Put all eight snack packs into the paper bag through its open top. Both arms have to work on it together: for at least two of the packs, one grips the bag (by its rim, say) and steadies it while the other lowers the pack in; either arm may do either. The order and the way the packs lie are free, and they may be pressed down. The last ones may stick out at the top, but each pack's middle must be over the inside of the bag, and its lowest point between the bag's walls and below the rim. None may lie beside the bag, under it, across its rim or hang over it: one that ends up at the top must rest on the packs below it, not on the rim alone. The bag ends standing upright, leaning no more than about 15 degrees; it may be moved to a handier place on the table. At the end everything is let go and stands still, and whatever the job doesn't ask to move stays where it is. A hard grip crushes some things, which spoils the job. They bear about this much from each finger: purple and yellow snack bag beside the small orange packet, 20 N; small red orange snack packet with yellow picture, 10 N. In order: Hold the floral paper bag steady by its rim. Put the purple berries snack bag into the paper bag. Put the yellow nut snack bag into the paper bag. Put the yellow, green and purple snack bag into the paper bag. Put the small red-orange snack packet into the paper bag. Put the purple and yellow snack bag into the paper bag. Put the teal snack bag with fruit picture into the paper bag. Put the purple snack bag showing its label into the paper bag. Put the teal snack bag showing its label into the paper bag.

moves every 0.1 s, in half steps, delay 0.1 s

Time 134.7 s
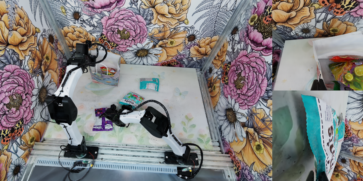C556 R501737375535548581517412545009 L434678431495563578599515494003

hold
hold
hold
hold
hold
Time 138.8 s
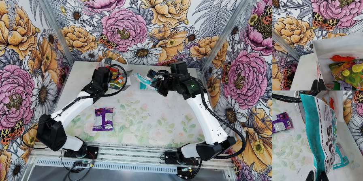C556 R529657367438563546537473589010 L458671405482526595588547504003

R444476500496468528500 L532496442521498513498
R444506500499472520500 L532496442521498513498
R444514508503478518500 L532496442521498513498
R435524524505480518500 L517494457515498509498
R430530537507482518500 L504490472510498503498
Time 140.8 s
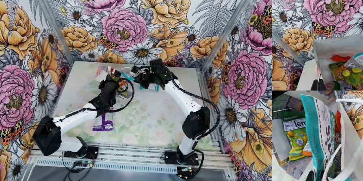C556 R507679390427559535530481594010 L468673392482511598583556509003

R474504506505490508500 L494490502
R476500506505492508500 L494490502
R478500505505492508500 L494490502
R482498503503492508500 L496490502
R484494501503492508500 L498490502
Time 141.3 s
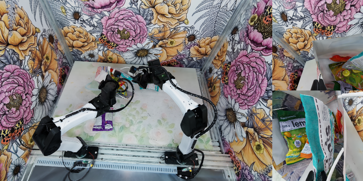C556 R504682391427558535529481594010 L467673392481511598582556510003

R486492499503492508500 L498490502
R486490497503492508500 L498490502
R488490497503492508500 L498490502
R488490497503492508500 L500492502
R488492495501492508500 L500492502
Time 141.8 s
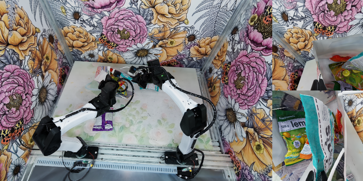C556 R504682392426558535529480594010 L467672392481510598583555511003

R489492493500492506500 L502496500
R491492493500494504500
R494492494 L504506500
R496494494 L506508500
R498494496 L506508500
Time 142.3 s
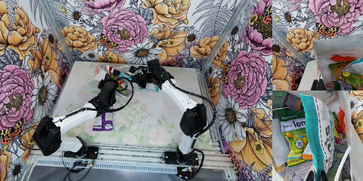C556 R503682392425557534527481594010 L466670392479509597583554513003

R498494498 L506506500
R498494498 L506508500
R498494498 L506506500
R498496498 L506506500
R500496500 L506506500
R500496500 L504506500
R500496500 L504506500
R500496500 L504506500
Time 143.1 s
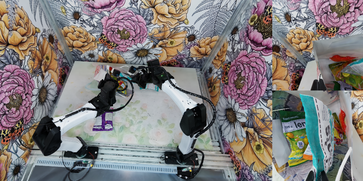C556 R503682392424556533527481595010 L466671392479509597583555513003

L502506500
L502504500
hold
hold
hold
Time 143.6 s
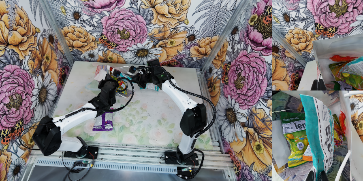C556 R502681392424556533526481595010 L467671393480509598583555511003

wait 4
R500498500500500500523
R500498500500500500523
R502502500500502500513
R504510500
R504512500
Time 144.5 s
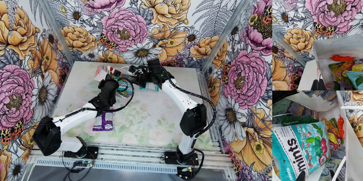C556 R502680392422554533526480595031 L467672393481511598582556510003

R506514500 L498496500
R525498482494504498500 L498496500
R542480465492504499500 L498496500
R549466455492504501500 L498496500
R531482448480510507500 L498496500
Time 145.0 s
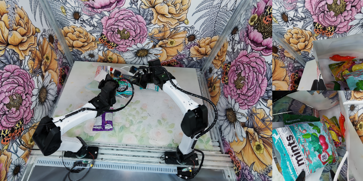C556 R504679390423555533526481595031 L467672393481511598582556510003

R506516441467512512500 L498496500
R486550443455514515508 L477492524493498492498
R473556454453516517508 L461490545485498485498
R472538464461514517500 L454486557479500483498
R474522466467516520500 L452490565475502480498
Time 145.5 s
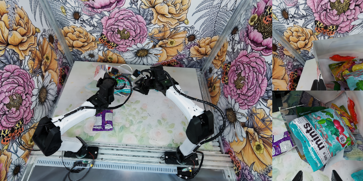C556 R506684380423557528535501594039 L462670396479514597585552511003

R474514466469516522500 L462504567469508480498
R476514466469516520500 L474522562467512480498
R472516468469516520507 L474534560463512480498
R472520470467516520507 L472538560462514478498
R474520470469516518500 L472534556464512478498
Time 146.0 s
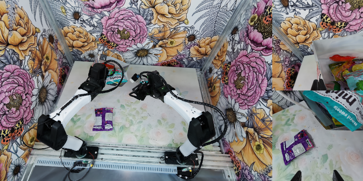C556 R502691374421556525543522588043 L451667409479528593591542508003

R470524466465518520500 L468530556466512476498
R467528460462520525500 L470530558466512474498
R474516472471516520500 L487524539475512480498
R474516474469518520505 L492528533477510479498
R470516474467520522505 L494530526475512480498
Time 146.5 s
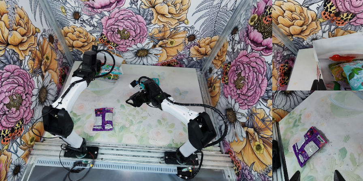C556 R497699367418554521548545575046 L440671421482544588595532503003

R465532462460522525500 L490532535472512478498
R463540458456522525500 L481534539474510476498
R461534462456524527500 L476536536472508478498
R462532468456526527500 L480538531472508478498
R462534470456528527500 L497532518477510481498
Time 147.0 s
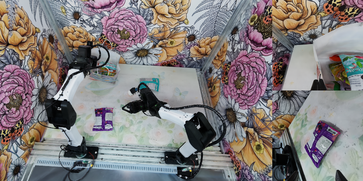C556 R492709357414549516549568555049 L434674430487555583597524500003

R462542472454530525500 L512528501481512483498
R462548472453530523500 L521524489485512485498
R462548474453530523500 L525522488485512487498
R464540478455530523500 L521520489487510489498
R469532484461528523500 L519520489487510489498
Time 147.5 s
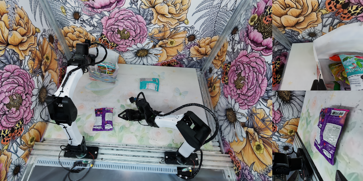C556 R485719348411543514546585525049 L432676433489558581598520499003

R473522490469524520500 L517518491489508491498
R480510499481520515500 L514516493491508493498
R484508501485518513500 L508512497494504494498
R486510501487516511500 L504506498
R490520497485514509500 L500504500
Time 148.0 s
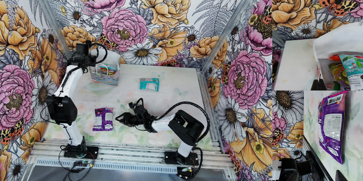C556 R481723344409538516539592505049 L434677431495562578599516494003

R492524495486512507500
R492522497486512505500
R492518497488510505500
R492518497488510505500
R496518498490510505500
